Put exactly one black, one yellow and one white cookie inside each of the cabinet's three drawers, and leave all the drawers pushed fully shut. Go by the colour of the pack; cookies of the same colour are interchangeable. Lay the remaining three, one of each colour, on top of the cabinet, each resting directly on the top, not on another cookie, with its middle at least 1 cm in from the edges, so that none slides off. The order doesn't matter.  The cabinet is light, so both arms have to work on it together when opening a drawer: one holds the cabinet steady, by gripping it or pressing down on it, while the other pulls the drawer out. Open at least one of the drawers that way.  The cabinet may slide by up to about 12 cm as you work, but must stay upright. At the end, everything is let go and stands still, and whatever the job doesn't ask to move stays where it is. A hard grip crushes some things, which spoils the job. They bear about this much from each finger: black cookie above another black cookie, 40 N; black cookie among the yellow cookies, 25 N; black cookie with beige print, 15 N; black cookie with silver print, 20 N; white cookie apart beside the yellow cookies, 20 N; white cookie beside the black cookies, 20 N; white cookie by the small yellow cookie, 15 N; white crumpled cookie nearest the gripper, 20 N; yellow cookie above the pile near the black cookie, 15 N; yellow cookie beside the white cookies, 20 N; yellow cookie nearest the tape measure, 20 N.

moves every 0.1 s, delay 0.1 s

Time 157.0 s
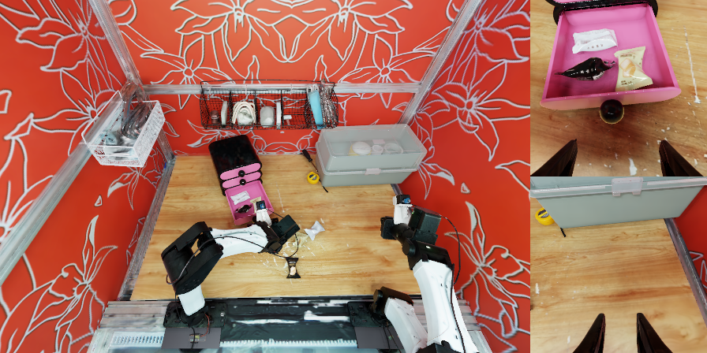C550 R606679348509564576599499489031 L493703357476565572596502529071

L490489507510493500500
L490491505508495501500
L490492504507496502500
L491493504506497503500
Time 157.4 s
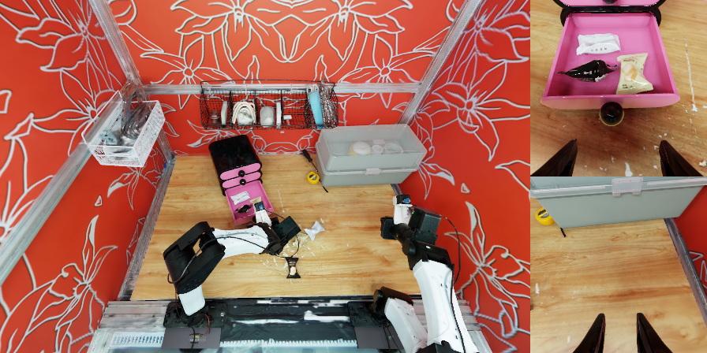C550 R606679348509564576599499489031 L492702358475562575594499533071

L493495502504498502500
L496495502503499501500
L497497501
L499497501
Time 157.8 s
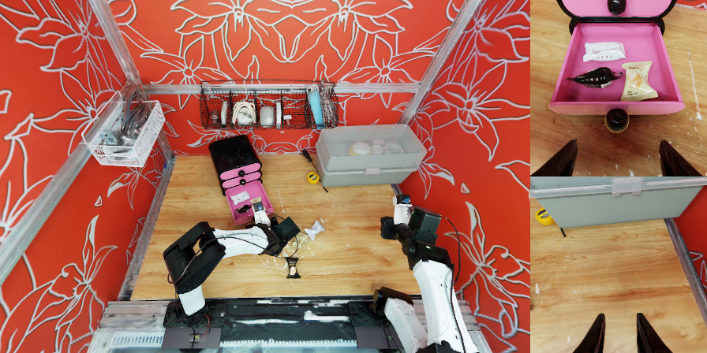C550 R606679348509564576599499489031 L490701359472558576594499535071

L500498500
L501498500
hold
hold
